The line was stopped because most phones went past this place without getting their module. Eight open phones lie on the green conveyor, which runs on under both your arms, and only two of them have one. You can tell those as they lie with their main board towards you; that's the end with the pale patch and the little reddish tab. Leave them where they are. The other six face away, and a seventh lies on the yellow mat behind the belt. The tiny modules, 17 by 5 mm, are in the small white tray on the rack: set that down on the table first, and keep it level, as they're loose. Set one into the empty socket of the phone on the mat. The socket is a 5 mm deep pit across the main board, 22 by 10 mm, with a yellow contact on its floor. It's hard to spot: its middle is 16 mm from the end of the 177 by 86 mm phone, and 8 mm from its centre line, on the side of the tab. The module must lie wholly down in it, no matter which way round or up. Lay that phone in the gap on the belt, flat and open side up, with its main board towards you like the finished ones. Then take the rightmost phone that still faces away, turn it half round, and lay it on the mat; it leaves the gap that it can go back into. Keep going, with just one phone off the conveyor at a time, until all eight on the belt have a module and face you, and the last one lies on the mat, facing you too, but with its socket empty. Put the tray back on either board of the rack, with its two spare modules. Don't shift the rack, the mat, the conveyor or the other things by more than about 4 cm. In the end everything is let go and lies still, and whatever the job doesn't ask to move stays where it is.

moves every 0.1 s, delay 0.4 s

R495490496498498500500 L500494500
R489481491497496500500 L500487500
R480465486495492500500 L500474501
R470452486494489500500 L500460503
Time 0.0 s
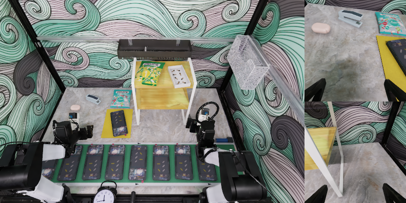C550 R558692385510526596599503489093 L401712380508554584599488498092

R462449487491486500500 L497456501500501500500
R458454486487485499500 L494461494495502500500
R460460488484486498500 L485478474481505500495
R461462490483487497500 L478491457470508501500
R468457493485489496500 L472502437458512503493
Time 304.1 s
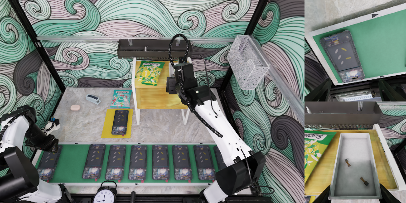C550 R525639395501551586600500499074 L376696337503600498597497474075

R497516511
R497515509
R497513509
R498512508
R498511508
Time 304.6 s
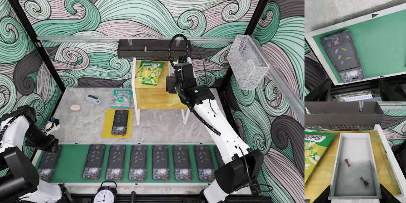C550 R525640397501550586600500499074 L376696337503600498597497474075

R498511507
R498511506
R499507503
R500503501
R500503500
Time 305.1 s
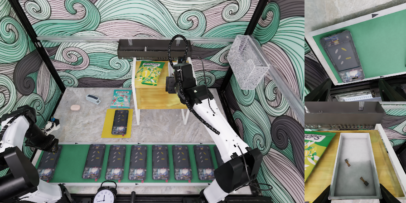C550 R525641398501551586600500499074 L376696337503600498597497474075

R500503500
R500503500
R500503500
R500503500
R500503499
R501503499
R500503499
R500503499
R500502499
R501502499
R501503499
R500503499
R500502499
R501502499
R500502500
R500502499
R500501499499501500520
R501500499499501500520
R501498496499501500518
R501494492
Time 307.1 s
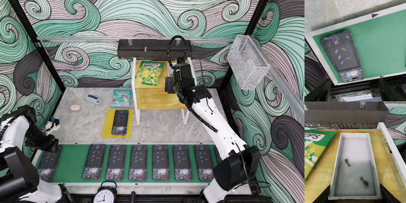C550 R524642399500551586600500500074 L376696337503600498597497474075

R501491485
R502488479
R502486467
R502483457
R502481449
R503478447503501502500
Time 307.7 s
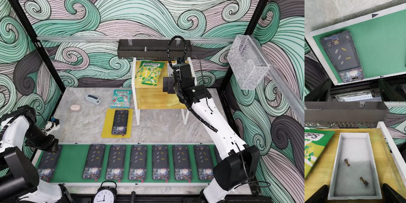C550 R524643399501552586600500499092 L376696337503600498597497474075

R504478453504502502500
R505479459504502502500
R505484474503503502500
R505489485502503502500
R504491492502503502500
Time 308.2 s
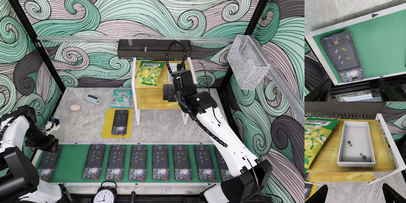C550 R524641384500554584600498501092 L376696337503600498597497474075

R503490494503502502500
R502489495504502502500
R501488495504502502500
R501489495504501502500
R502490496503501502500
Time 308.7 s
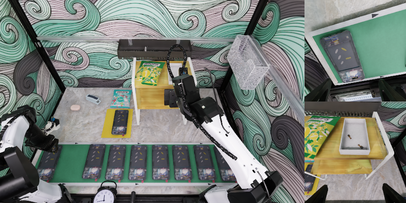C550 R524639377501554584600498501092 L376696337503600498597497474075

R502492498
R500496500
R499498502
R499499502
R499499502
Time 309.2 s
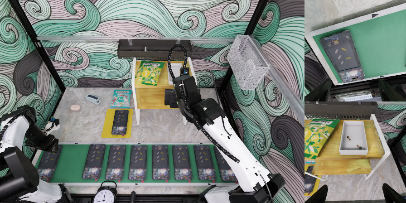C550 R525636375501552585600499499092 L376696337503600498597497474075

R499499501
R499499501
R499499502
R499499501
R499499501
R499499501
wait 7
